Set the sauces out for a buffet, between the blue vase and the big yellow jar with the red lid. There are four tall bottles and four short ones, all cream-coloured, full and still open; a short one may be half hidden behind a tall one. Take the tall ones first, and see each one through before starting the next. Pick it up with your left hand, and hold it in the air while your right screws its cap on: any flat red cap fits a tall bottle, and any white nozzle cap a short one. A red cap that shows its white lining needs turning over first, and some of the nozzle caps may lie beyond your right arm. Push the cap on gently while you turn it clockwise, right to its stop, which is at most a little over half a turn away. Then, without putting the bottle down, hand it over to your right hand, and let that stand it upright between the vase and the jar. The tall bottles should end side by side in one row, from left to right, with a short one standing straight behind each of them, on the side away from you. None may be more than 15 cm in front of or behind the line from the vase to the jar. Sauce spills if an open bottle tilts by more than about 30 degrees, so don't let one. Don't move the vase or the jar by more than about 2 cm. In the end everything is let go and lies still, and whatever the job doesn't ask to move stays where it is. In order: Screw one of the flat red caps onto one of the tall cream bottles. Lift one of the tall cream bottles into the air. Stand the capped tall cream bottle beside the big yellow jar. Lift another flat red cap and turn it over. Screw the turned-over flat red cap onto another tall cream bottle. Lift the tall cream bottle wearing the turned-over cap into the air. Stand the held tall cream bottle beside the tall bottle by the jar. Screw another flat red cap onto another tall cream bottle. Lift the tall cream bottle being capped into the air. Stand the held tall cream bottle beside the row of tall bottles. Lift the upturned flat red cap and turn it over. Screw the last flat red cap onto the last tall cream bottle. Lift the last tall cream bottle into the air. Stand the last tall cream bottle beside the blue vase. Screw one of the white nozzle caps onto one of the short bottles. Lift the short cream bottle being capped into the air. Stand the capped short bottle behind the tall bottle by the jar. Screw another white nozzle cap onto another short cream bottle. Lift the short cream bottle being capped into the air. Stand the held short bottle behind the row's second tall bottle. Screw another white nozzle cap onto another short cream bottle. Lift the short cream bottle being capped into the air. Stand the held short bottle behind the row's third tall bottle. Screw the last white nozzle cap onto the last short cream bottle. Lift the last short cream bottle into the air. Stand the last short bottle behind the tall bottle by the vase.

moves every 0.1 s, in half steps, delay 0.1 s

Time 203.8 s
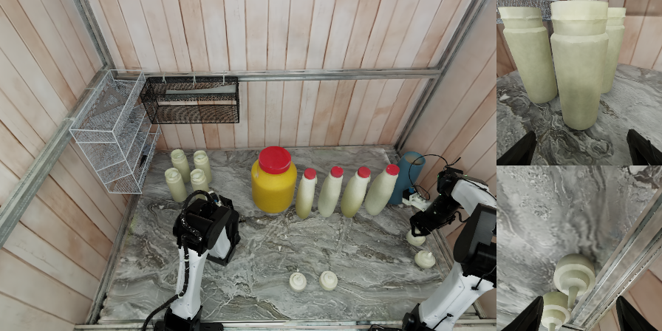C549 R636711356501600500591499542072 L451712391451514586587500550090

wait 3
R500498504
R500498504
R500498504
R500498504
R500498504
R500498504
R500498504
hold
hold
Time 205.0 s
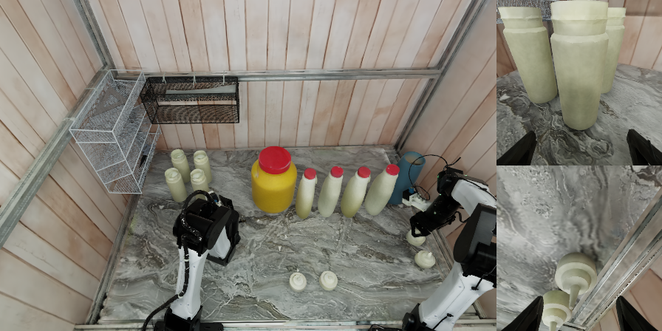C549 R636710356501600500591500542072 L451712391451514586587500550090

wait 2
R500504502502500500500 L498496508502502502500
R500508504504500500500 L497494516504504502500
R500522502 L488492533506504504500
R498536500506500498500 L476498545508504508500
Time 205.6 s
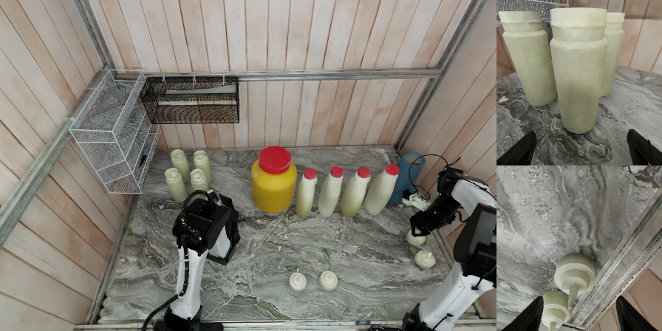C549 R636711357501600500591499542072 L451711393451512586587499550090

R496548492 L471508553506504510500
R496552490502500500500 L469520554502504510500
R498544498 L476520545500506510500
R500538500502500500500 L482516539500506508500
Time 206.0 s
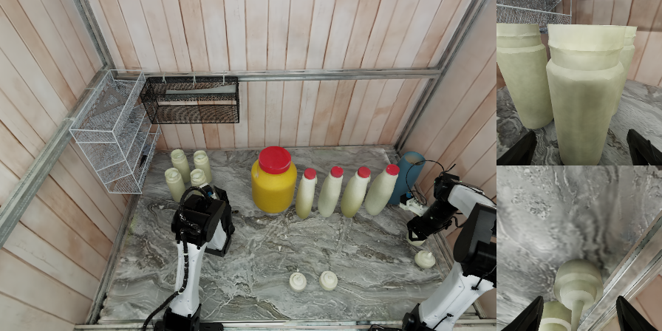C549 R635716355501600500591499542072 L445709401449506586586498551090

R498532498 L491520526498506506500
R498524496 L495522516498504506500
R498518494 L500524508496504504500
R496514494 L502524504496504504500
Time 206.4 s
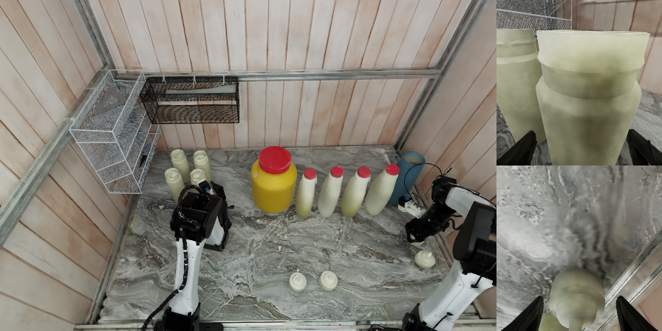C549 R635720356501600501591498542072 L443709405449503586586498552090

R496512494 L502522502494504502500
R496512492 L502522502494504502500
R496512492 L502522500494504502500
R496508494 L500522500494504502500
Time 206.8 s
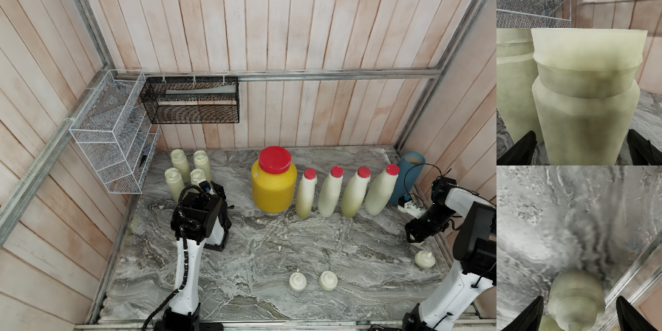C549 R635720355501600501591498542072 L443709406449503586586498551090

R498504498 L500522500494502502500
L500516500
L500508500
hold
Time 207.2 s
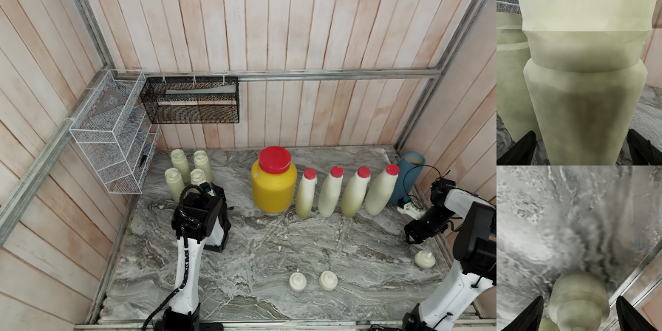C549 R635721355501600501591498542073 L443711406450504586587500550090

hold
hold
R500498500498500502460 L500500500500500500460
R500498500498500502460 L500500500500500500460
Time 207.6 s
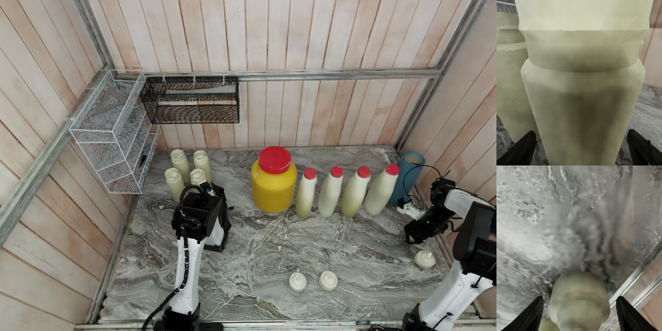C549 R635721355501600501591498542063 L443711406450504587587500550081

R500498498498500502460 L500500500500500500460
R500498500498500500460 L500500500500500500460
R500498500498500500460 L500500498500500500460
R500498500498500500460 L500500498500500500460
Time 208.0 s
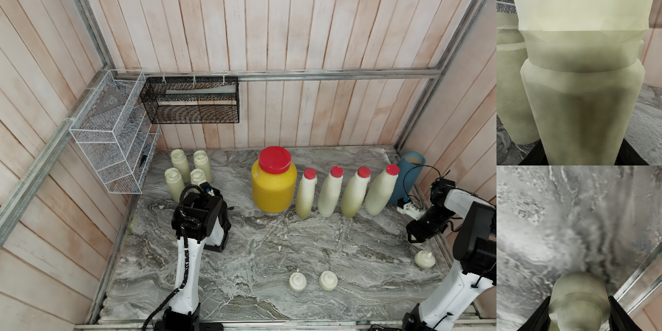C549 R635721355501600501591499542054 L443711406450504587587500550057

R496482490494500502490 L500492500496500502490
R491466480492500504490 L498486500492500502490
R493430484494500502490 L496448502494500502490
R498398492 L496412504
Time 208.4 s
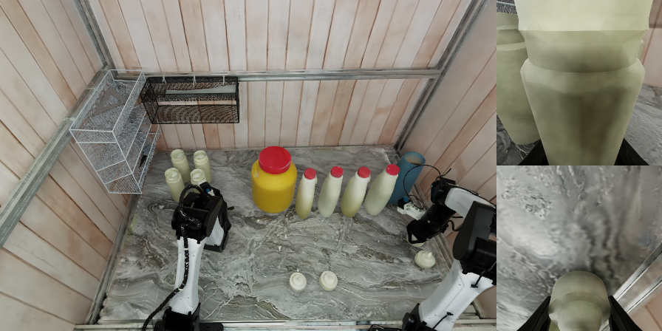C549 R634719353499600496591503542054 L443711406450506587587502550057

R502394506506500498490 L496394504502500500490
R504402510512500495490 L496394502508500498490
R500438500508500496490 L498438498
R498466494 L498472496
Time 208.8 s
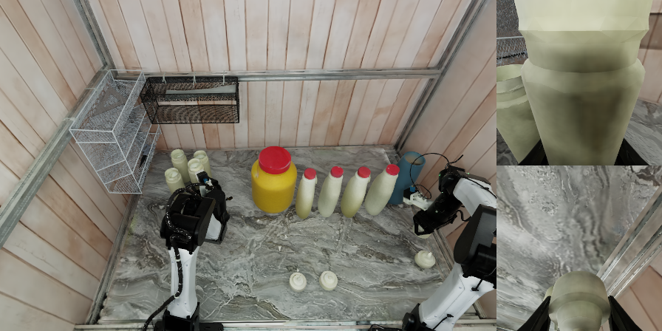C549 R635707355500600499591501542054 L442698407450504587587500550057

R498478496 L498486496
R500480500 L498480496
R502480504506500498490 L498476496
R502480504506500496490 L500474496506500498490
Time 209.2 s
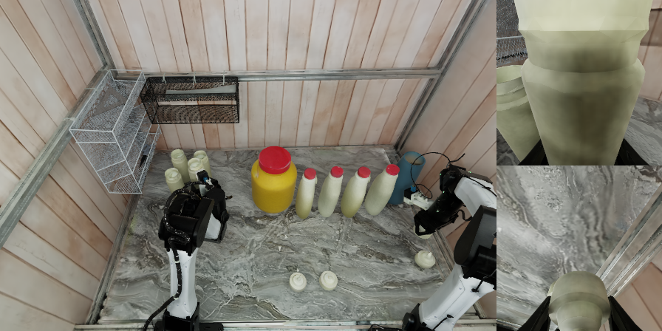C549 R634706354499600497591502542054 L442699407451506587587502549057

R502480504506500496490 L500474496506500498490
R502482504506500496490 L500476496506500498490
R502490504 L500488498
R502498502
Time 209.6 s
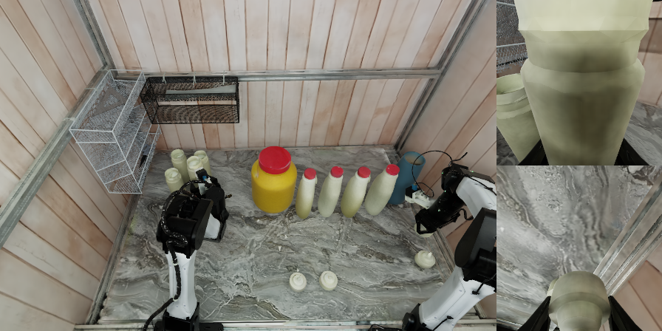C549 R635704355500600500591500542054 L442695407451504587587500549057

L500504498
R502504502 L500504498
R502502502
R502502502
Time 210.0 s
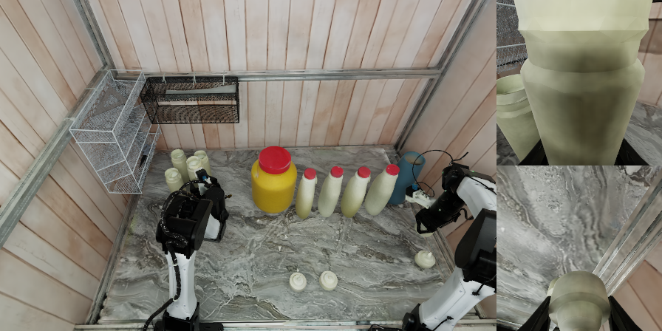C549 R635703355500600500591500542054 L442695407451505587587501549057

R502502502
R502504500
R502504500
R502504500
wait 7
R492496494500490504490 L520490493504512500490
R481490489500480506490 L539480486508522500490
R463476482500462510490 L568474463510540502490
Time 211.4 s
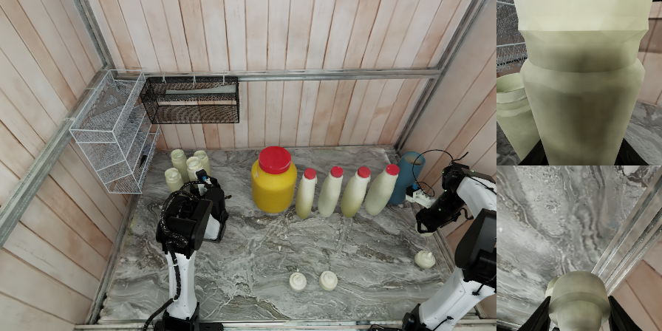C549 R635703355501600501590499544054 L443697405453506588588501547057

R445460473501446512490 L592460448514554503490
R420442466501430512490 L620454424514572505490
R402432463501420512490 L634454409512580505490
R392434463498414510490 L641460399510586508490
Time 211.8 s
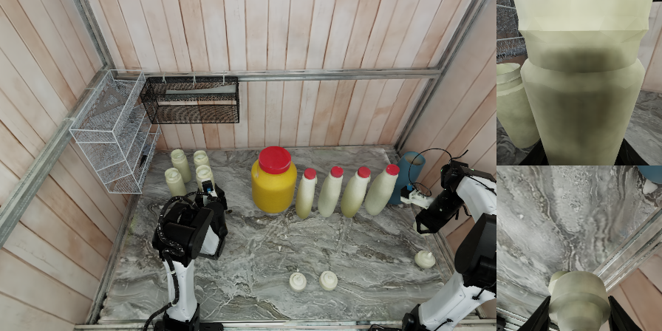C549 R628697353500600502574498567054 L456696393480506598598502520057

R390438463494412508490 L647466395510590508490
R388438467492414508490 L649478395506592508490
R387434473492414506490 L651490393504594510490
R385430478494416506490 L655494398504596508490
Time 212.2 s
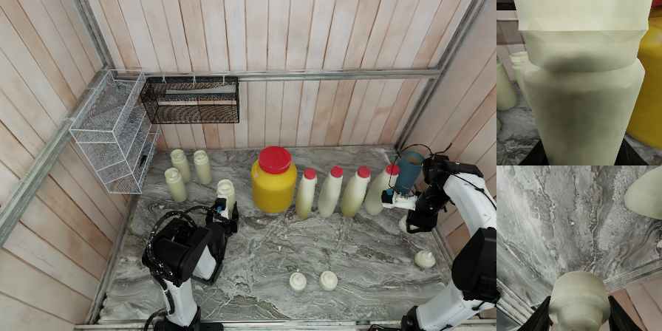C549 R612688351498600500539501592054 L477696376524509597597504476057

R385430478494418506490 L659498402504596508490
R387430477496422504490 L660500404506596508490
R389432479498424504490 L659502400506596508490
R389434483504426504490 L657510402504594508490
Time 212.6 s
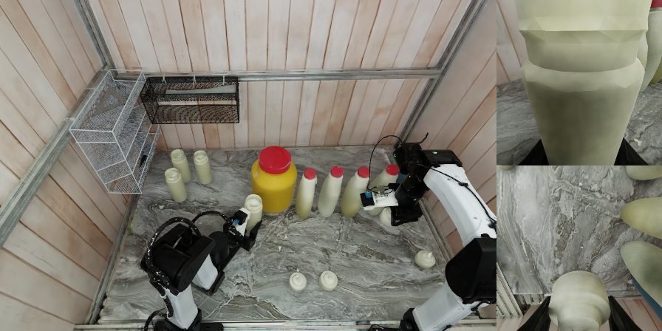C549 R595679353498600502503498600054 L497697363560510579579505439057

R393438487506428504490 L658518408502594508490
R393440491512428503490 L648524419502586510490
R394442493516428503490 L636526423500578510490
R391448489516426503490 L613522435502566508490
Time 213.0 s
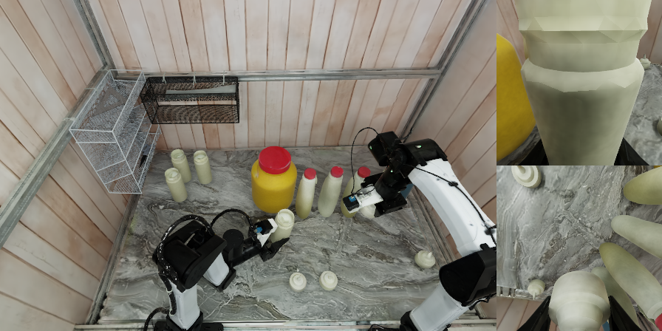C549 R575666354495599512462487591054 L523698349590511541541507409057

R389452485516424501490 L595520443502554506490
R387470477512422497490 L566516459504538504490
R385486472508420494490 L547512470504528504490
R392508463502424490490 L529508483504518502490
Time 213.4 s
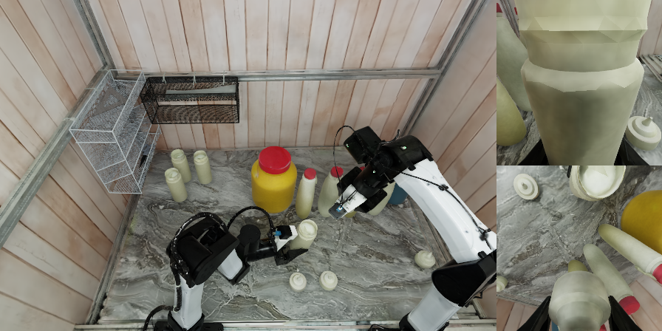C549 R555659351488597518430478568054 L535699342597511520520509402057

R400522461499428486490 L520508491504512502490
R426534462495444486490 L514510493502508502490
R446538465493456486490 L512512493502506502490
R475532475493472488490 L512510495502506502490
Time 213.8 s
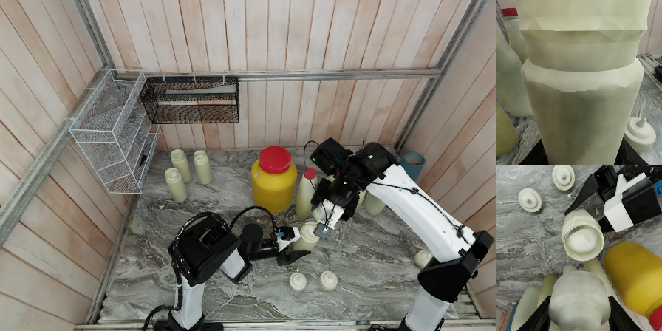C549 R542662346488598513412483544054 L535698342598511518517509402057

R493530480494484490490 L512510495
R501524488494490492490 L510506498
R502518492496494494490 L506502498
R500510494498494496490
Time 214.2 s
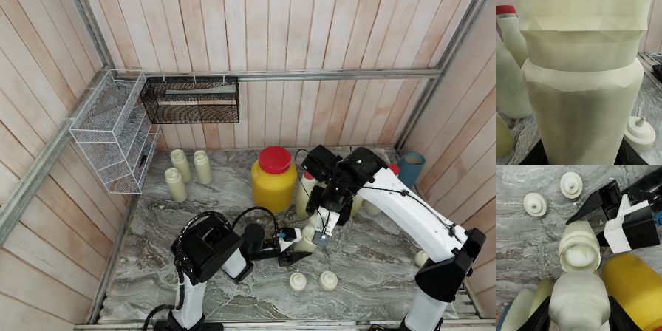C549 R540665343490599510408487538054 L537699341598511516515510402057

R500510494498496496490
R500510494498496496490
R500510494498496496490
R500508496
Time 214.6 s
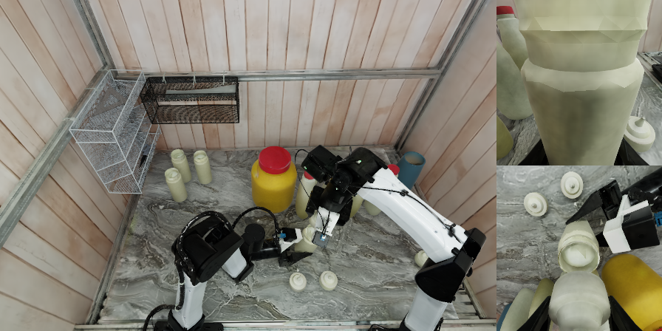C549 R540666343490599510408487537054 L537700341598511515514510402057

R500506498
hold
hold
hold
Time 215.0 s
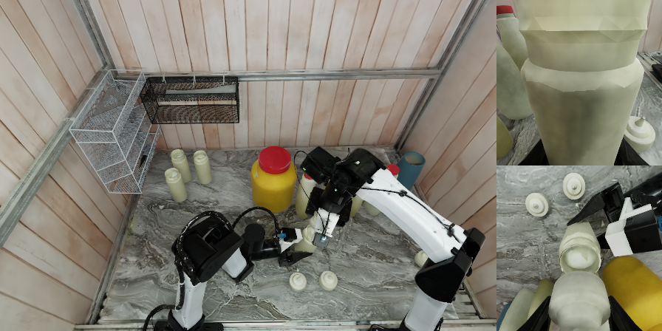C549 R540666343491599509407489536054 L537700341598511515514510402057

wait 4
R493504486
R487510475500500498490
R487518473
R489514481
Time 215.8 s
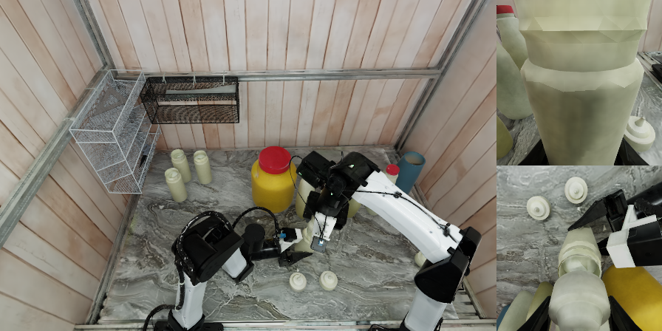C549 R538669341493600507406491534054 L537700341598511515514510402056

R496514494504506504490
R498510504506506506490
R498512506506506508490
R498514504506504508490 L500492502
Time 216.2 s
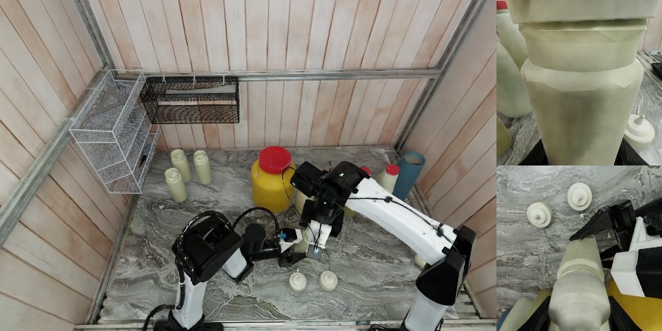C549 R538675339496600507406494534054 L537701341598513515514509401056

R496514504504504508490 L500486502
R496514504502504508490 L500480504506498494490
R496516504500504506490 L502476504508498494490
R498520502 L502474504508498494490
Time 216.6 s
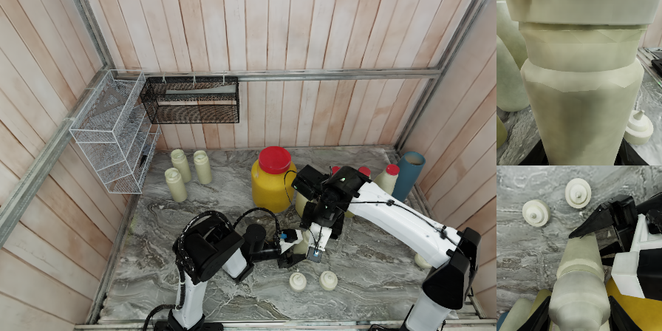C549 R538677339495599509407492535054 L537703341598516515514507401056

R500524502 L502474502508500492490
R502524500 L502474502510500492490
R502522500492548506490 L504472500510502492490
R502518500486594511490 L504470500508502492490
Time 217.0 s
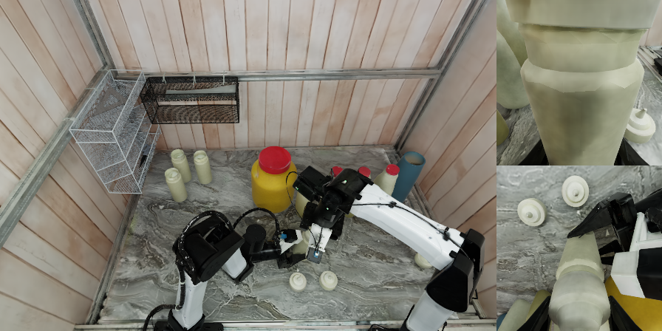C549 R538678340493599511407489536054 L536704341597517516515507401057

R502516498485632515490 L504470500508502492490
R502512500483652515490 L504472500506502492490
R500512500481664517490 L504474500506502492490
R502510500481670517490 L504474500506502492490
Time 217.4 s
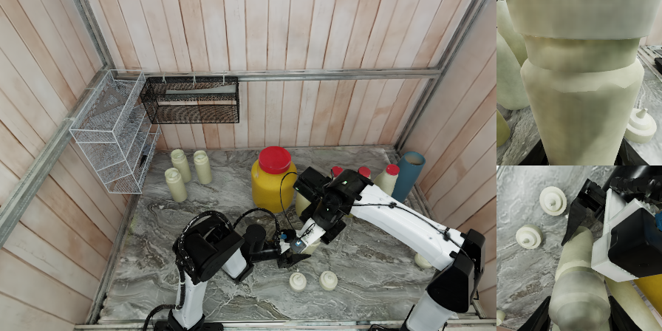C549 R538679339493599510449487585054 L536704341597516516515508402057

R500510500481674519490 L504474500506502492490
R500508500481674519490 L504474500506502492490
R500506500481676519490 L504476500506502492490
R500506500481676519490 L504476500508502494490
